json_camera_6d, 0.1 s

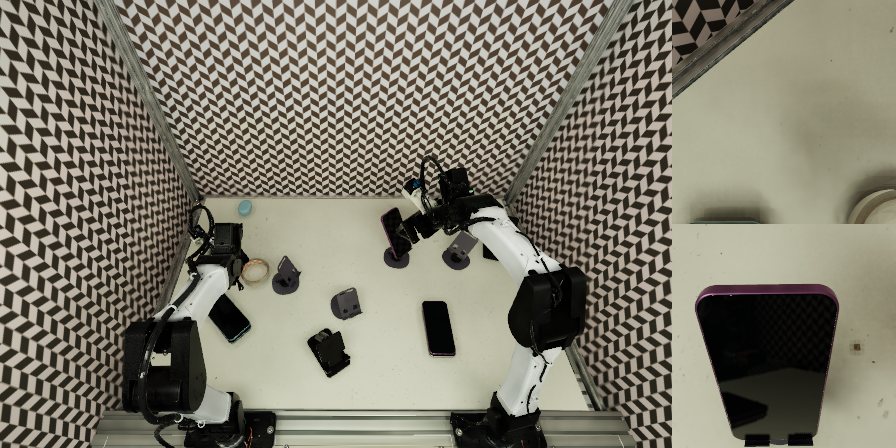R 213 -3 925, -41 13 90, 76 -49 42, 93. L -327 111 901, -49 8 87, 71 -54 45, 93. Camera 905, 0 -63 -78
{"right": {"position": [0.213, -0.003, 0.925], "rotation": [-0.495, -0.863, -0.106, 0.764, -0.490, 0.421], "gripper": 0.093}, "left": {"position": [-0.327, 0.111, 0.901], "rotation": [-0.507, -0.836, -0.210, 0.709, -0.543, 0.450], "gripper": 0.093}}

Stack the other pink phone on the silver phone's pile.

{"right": {"position": [0.207, -0.009, 0.917], "rotation": [-0.501, -0.856, -0.131, 0.746, -0.503, 0.437], "gripper": 0.094}, "left": {"position": [-0.327, 0.111, 0.901], "rotation": [-0.507, -0.836, -0.209, 0.710, -0.542, 0.449], "gripper": 0.094}}
